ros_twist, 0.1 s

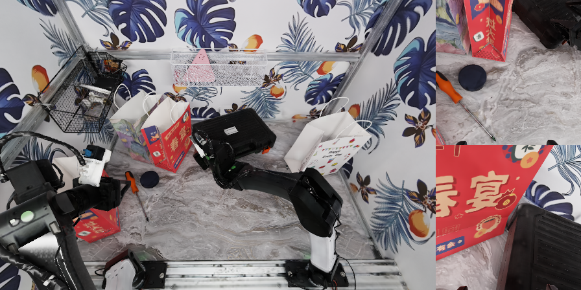R 424 92 172, 83 40 -38, 53 -78 34, 54. L 187 307 315, 70 -26 -67, -23 -96 13, 56. Camera -73 44 808, 63 -2 -78, -1 -100 2

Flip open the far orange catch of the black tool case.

right_twist: {linear: {x: -0.043, y: -0.166, z: -0.083}, angular: {x: -0.06, y: 0.95, z: -0.34}}
right_gripper: {position: 0.054}
left_twist: {linear: {x: 0.063, y: -0.162, z: -0.125}, angular: {x: 0.44, y: -0.50, z: -1.23}}
left_gripper: {position: 0.057}
